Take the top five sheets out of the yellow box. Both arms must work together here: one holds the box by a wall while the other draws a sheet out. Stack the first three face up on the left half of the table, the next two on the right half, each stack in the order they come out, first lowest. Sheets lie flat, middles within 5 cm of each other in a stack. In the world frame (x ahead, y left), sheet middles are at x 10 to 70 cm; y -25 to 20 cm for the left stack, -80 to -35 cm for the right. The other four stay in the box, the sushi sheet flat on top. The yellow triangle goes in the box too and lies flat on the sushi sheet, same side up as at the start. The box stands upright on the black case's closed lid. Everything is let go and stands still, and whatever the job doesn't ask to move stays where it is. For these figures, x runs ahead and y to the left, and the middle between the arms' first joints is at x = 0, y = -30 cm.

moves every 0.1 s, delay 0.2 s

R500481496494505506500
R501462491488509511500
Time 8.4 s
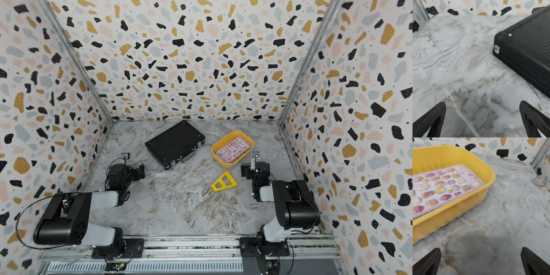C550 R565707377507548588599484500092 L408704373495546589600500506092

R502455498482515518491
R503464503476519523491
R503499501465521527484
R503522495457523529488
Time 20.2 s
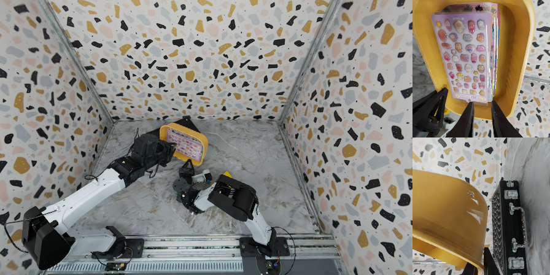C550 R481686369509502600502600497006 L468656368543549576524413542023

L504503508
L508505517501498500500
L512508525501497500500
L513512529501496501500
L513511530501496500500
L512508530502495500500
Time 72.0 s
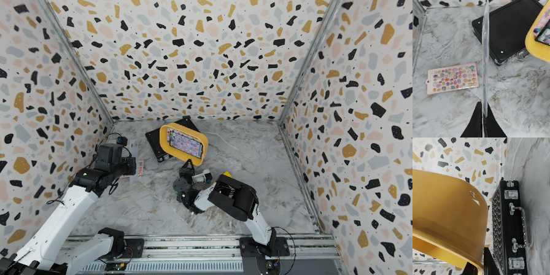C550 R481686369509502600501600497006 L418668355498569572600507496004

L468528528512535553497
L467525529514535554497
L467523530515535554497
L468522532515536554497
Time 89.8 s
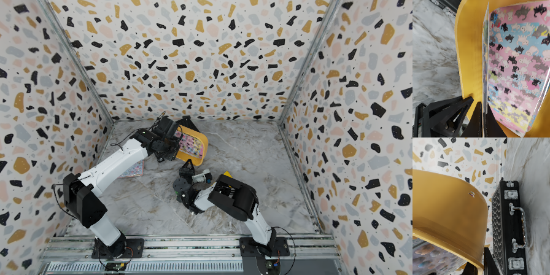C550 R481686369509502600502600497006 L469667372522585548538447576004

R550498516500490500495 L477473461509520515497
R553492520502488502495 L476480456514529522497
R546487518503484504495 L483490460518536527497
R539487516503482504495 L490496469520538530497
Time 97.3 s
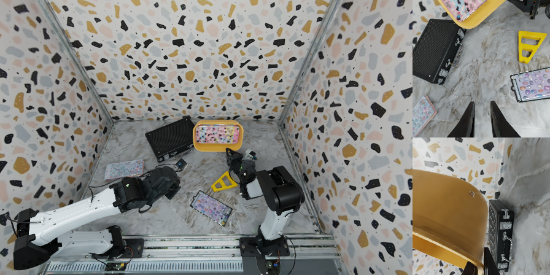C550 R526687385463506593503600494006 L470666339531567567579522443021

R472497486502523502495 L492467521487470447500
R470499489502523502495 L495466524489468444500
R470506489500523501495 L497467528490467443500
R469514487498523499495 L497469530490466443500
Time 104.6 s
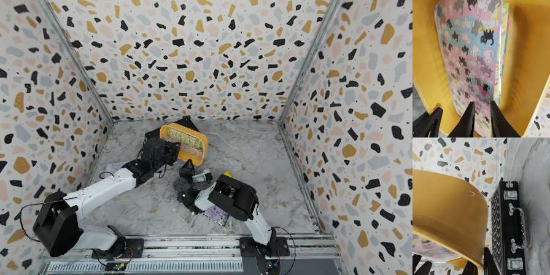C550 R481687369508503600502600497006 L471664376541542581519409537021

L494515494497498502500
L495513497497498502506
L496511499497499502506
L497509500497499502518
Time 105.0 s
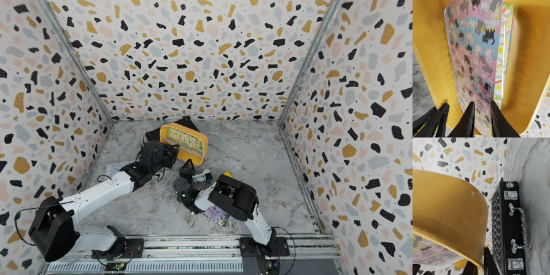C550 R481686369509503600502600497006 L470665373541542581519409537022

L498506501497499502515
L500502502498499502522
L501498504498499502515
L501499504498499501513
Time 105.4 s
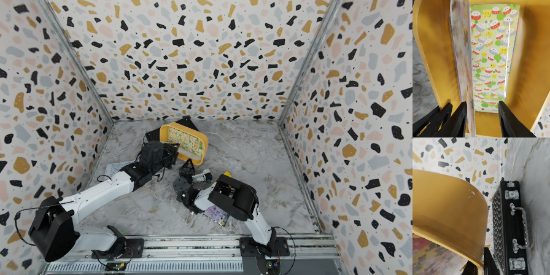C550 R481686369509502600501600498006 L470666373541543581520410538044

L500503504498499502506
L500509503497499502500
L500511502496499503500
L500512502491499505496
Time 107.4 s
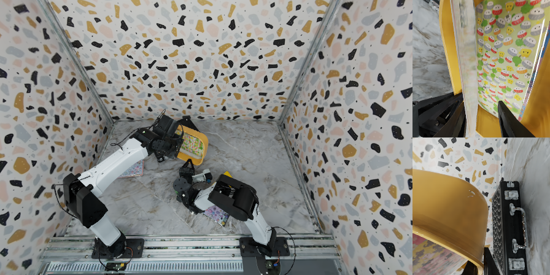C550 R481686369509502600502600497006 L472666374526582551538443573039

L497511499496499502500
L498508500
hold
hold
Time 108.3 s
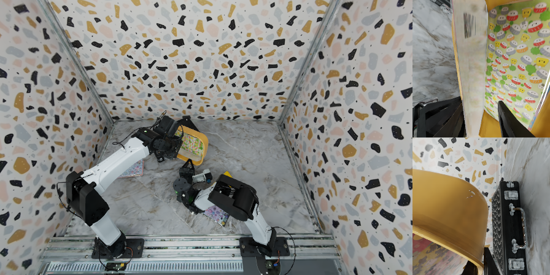C550 R481686369509502600502600497006 L470670373523585547538448577028

hold
hold
hold
hold
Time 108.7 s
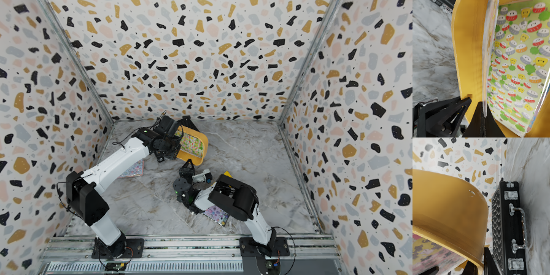C550 R481686369509503600502600497006 L470670373523585547538448576002

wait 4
L496489494
L493478488
L489468482
L488459478
R518499506497496502495 L484457475504504502499
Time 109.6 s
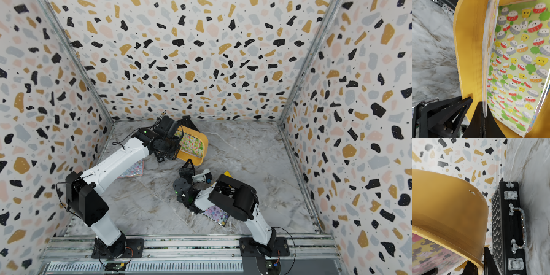C550 R482686369509503600502600497006 L469669372522586546538449577002

R536498513493493503495 L481461471505509506499
R550497518489490504495 L478471464511520514499
R553495523488489506495 L478477460516529521499
R547501521486486506495 L484487463519536526499
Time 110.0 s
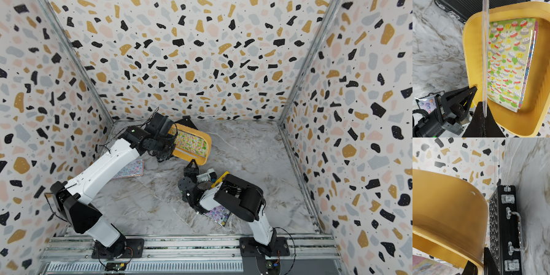C550 R489686370506506600503600494006 L465658366523584549542446573002

R541509517485483505495 L492492473521539528499
R538513516484481504495 L501497482523540529499
R538513516483481504495 L507499487524541529499
R537510515484480505495 L510497487526541528499
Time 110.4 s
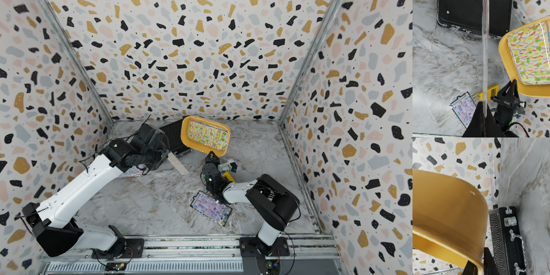C550 R510681378500517599497599483006 L461654353523580556573448545002

R536508515484480506495 L512493488527541527499
R534508513484479506495 L514493488528541527499
R532509512484478505495 L516494489528541527499
R526506510485478506495 L519499488528539527499
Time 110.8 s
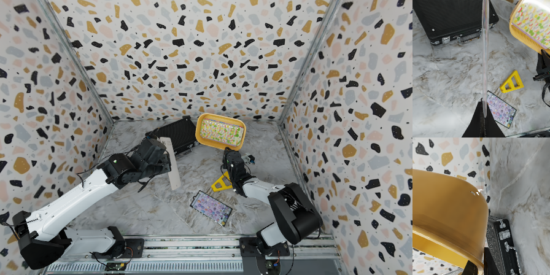C550 R530682384490531595493595469006 L463657346526575561594467500002

R520500511487477507495 L521501487528538528499
R510498508484479506495 L528508485529535530499
R503502505480480505495 L533513484531532531499
R499510501474482504495 L537520484533529532499
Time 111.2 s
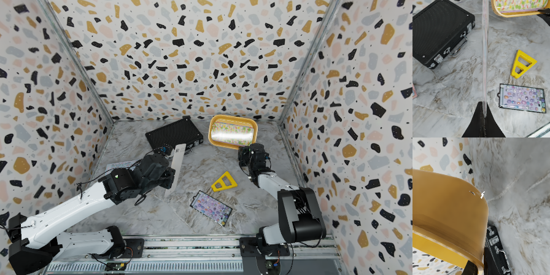C550 R545686387480545587492588453006 L467660340532569564592493461002

R498519496470483504495 L539524486534527532499
R500526491468485504495 L541525489534525531499
R502529487467487504495 L543526489534524530499
R501528485466487504495 L543524488534524529499
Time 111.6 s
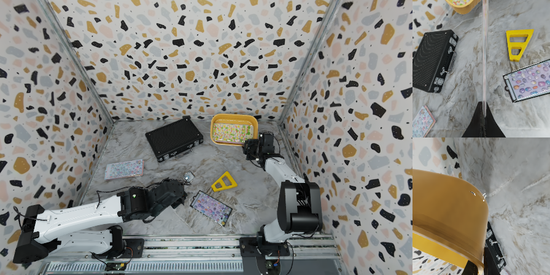C550 R549685391467562572497575434006 L479672330535562570562540433002

R500526484466487504495 L545523487534525529499
R499524484467487505495 L546523486533525528499
R499524482466488505495 L547523485533525528499
R498527481473491506495 L541522488529522524499
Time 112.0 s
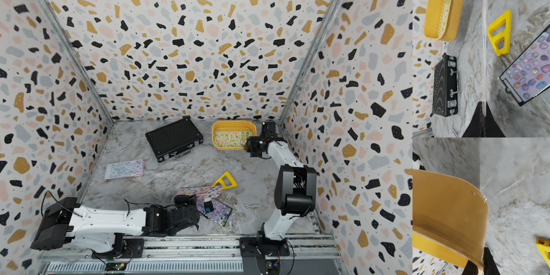C550 R553690391462579548504553415006 L491686323537553576521575438002

R496529480481493506495 L535520491525519519499
R494528480487496506495 L525517497518513511499
R493526486492497506495 L518515501512508505499
R493526490493498506495 L513515503508504501499
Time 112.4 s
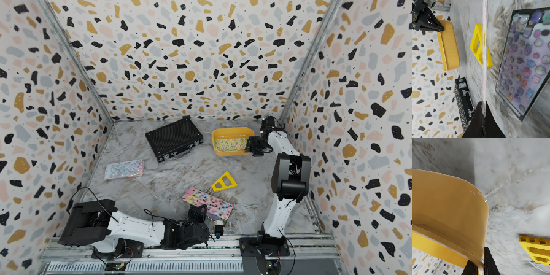C550 R554696390460587529509535407006 L501697318543545578486589456002

R493526494494498506495 L511515503505503499499
R494524497496498506495 L508514502503502498499
R494523498497498506495 L507511502502501497499
R494518497496498506495 L507509502501501497499
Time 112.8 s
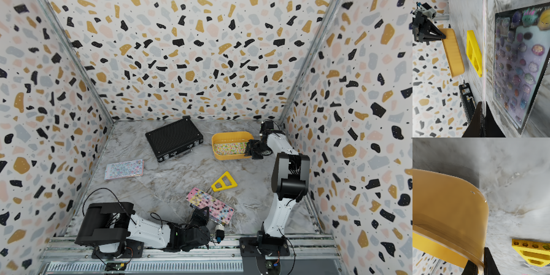C550 R554701387460588525510531406006 L504705318545541579476591466002

R494514497496498506495 L506510502501500497499
R494511497496498506495 L505512502
R494510497496499506495 L504513502
R494510496496499506495 L503509501
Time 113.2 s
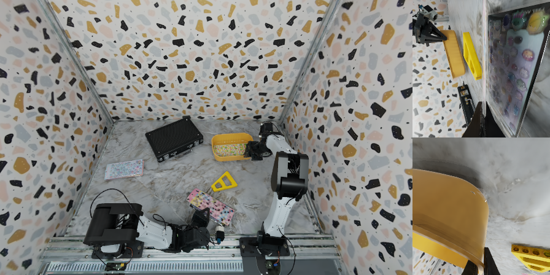C550 R554704387460588524511531406006 L504708318546540579477592467002

R494510496496499506495 L503505501
R494508496496499506495 L502504501
R495505497498499504495 L502504501
R497501497499499503495 L502504501
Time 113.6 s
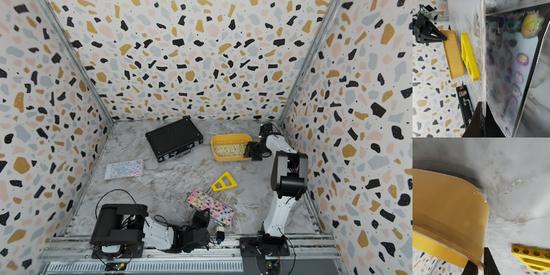C550 R554705387458588523510530405006 L505710318546539580479592467002

R497502497 L502504501
R498502497 L501503501
R499502497 L501503500
R500502497 L500503500
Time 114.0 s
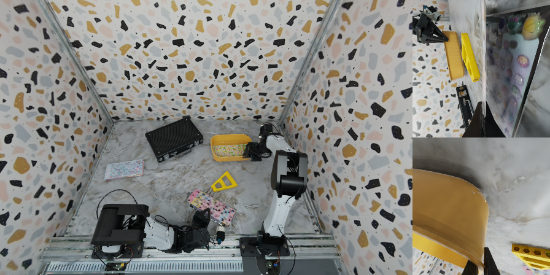C550 R553705387455586523510530405006 L505710318547538580480592468002

R500502497 L500503500
R500502497 L500502500
R500502497 L500502500
R500502498 L500502500
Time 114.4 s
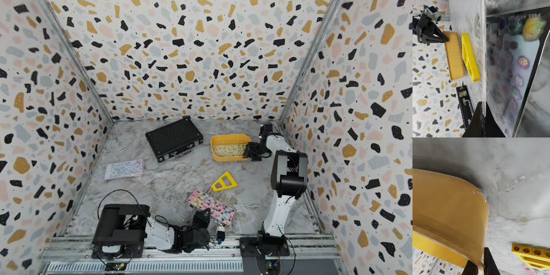C550 R553706387455586523510530405006 L505710319547538580480593468002

R500502498 L500502500
R500502498 L500502500
L500502500
L500502500
L500502500
hold
L499502500
L499502500
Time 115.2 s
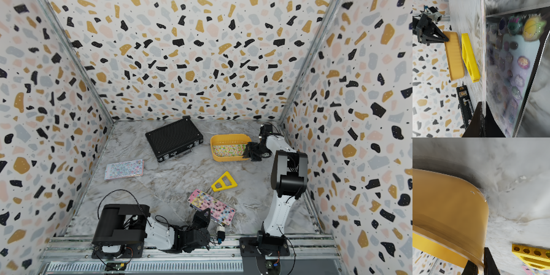C550 R553706387454586523510531405006 L505710319547538580480593468002

R501501499499501499540 L499502500500500501524
R501501499499501499540 L499502500500500501524
R501500501499501499529 L499500500500500500517
R502497503 L502493500500500496500
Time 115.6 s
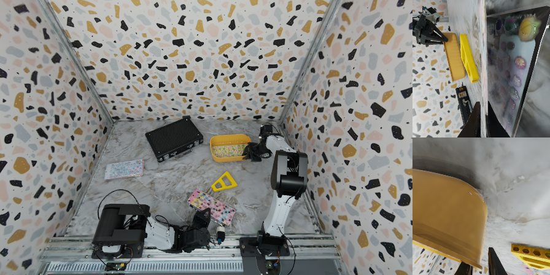C550 R553706386454586522510530405030 L505712318546540579477592468016

R502497503 L503491501501499495500
R502497504 L503491501501499495500
R502497504 L503491501501499495500
R504491505 L500493497496499498500
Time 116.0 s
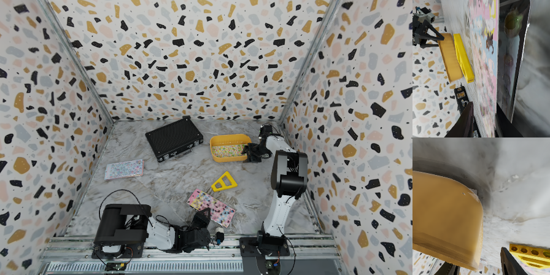C550 R553707385454586521510529405045 L505713318546541579474591467024

R506486505 L496495493492499502500
R507480504 L494496489488499505500
R507478503 L495497486486500506500
R510473501 L494501484484500507500
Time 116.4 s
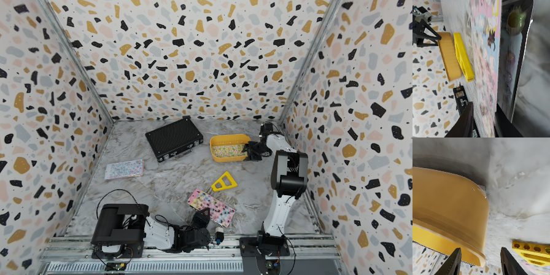C550 R553703387454586522510530405045 L504712318545543578475590464024

R511467500 L490505482484500510500
R508470494501494498500 L489502481484499508500
R504476487501490496500 L489497481484498506500
R497489476504479492500 L489481482485494499500
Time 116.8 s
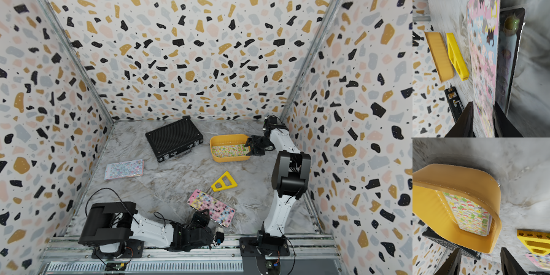C550 R556694390455586524509531405045 L503711315541555572471583453024

R493492472509469488500 L490468484487490493500
R490493469514462485500 L490462491488488490500
R485494465516457483500 L489463499488488489500
R484495464517455482500 L488473515486491491500
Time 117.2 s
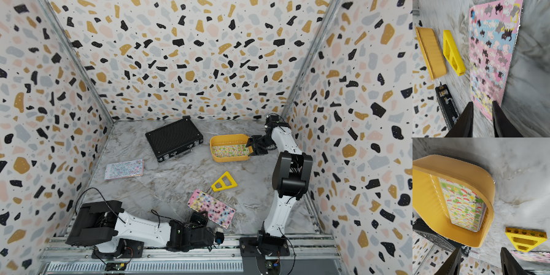C550 R556692385457588519527532409045 L501705311539563567476577442024

R486497466518455482500 L488479529484494492500
R488499468519455482500 L491483540483497492500
R489500471520455482500 L496484540482501491500
R489500474520455483500 L501484537482505490500
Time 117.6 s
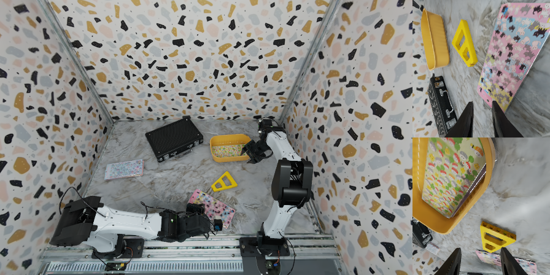C550 R550692373463592512565535433045 L498696318539566564492571430024

R489499476521455483500 L505482536483507489500
R489500476521456483500 L507480535483508488505
R488500476521456483500 L509478535484508487505
R488500477521456483500 L508481535483508488500
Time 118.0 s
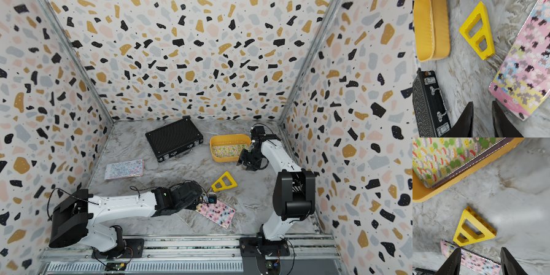C550 R546694363471595511591531472045 L494693335542573554503559419025

R488500479521456483500 L507489534482508490500
R489500479521456483500 L505493533481509491500
R489500479520456483500 L504493532480509491500
R494499489516469488500 L504490532480508490500
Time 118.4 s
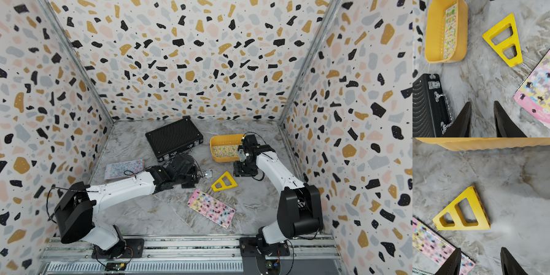C550 R541695354479597515597520512045 L494686350551572547511549413029

R498498498512481493500 L504489531480508490500
R501498505508491496500 L505495514484508493500
R501498505506495498500 L506500497488508496500
R501498504505497499500 L506505484491507498500
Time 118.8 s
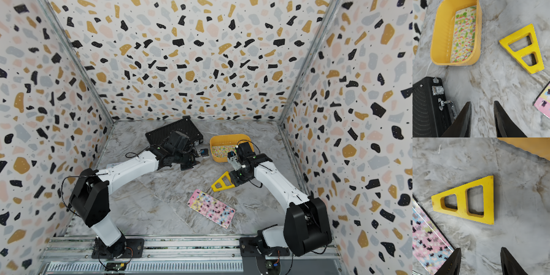C550 R538695347484596521588505547045 L493682368560572534515532406029

R501498503504498500500 L507503485494506499500
R500498503504499500500 L507502489496505499500
R500498502 L506502490496505499500
R500498501 L505501492497504500500
